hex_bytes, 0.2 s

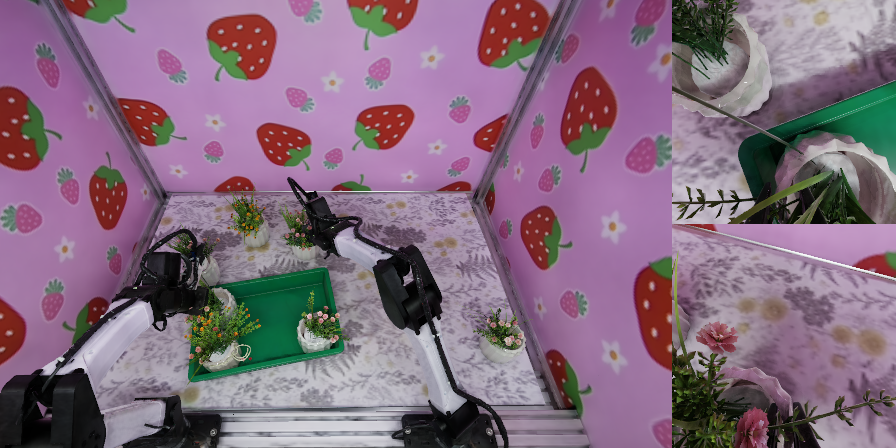R -63 804 648, -24 70 68, 94 0 33, 11. L -353 798 412, 8 88 47, 99 0 -17, 21. Camera 887, 0 77 64, 100 0 0

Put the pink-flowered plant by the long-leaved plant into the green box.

8C57FC72780B7FF7FBFFF9248136427FA7F27FFC59
